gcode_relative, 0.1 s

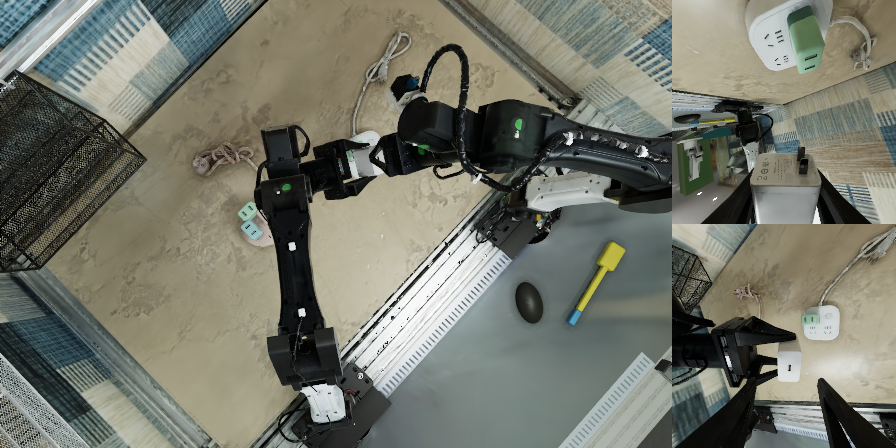R 271 -136 255, 46 26 -85, -37 -81 -45, 61. L 297 -109 189, -37 -81 -46, 82 -52 24, 54. Camera 212 63 1011, 6 -6 -100, -73 -68 0

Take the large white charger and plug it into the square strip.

T1 G91 G1 X2.2 Y1.7 Z-5.1 A-0.1 B0.2 C0.0 S61.6
T2 G91 G1 X0.0 Y0.0 Z0.0 A0.0 B0.0 C0.0 S12.8
